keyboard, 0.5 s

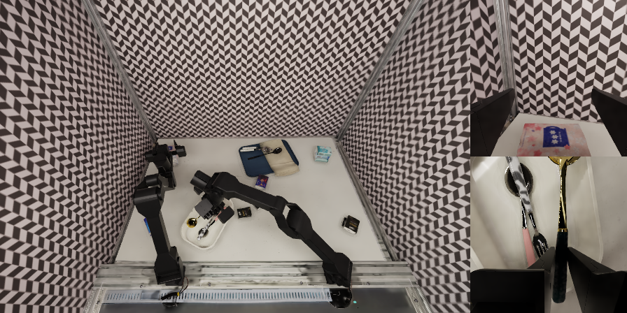R -111 773 353, -27 96 11, -68 -28 68, 10. L -360 718 671, -22 -7 97, 98 0 22, 79. Camera 878, -1 78 63, 100 1 0

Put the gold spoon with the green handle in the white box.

R> a2 f24 w1 k1 l2 x10
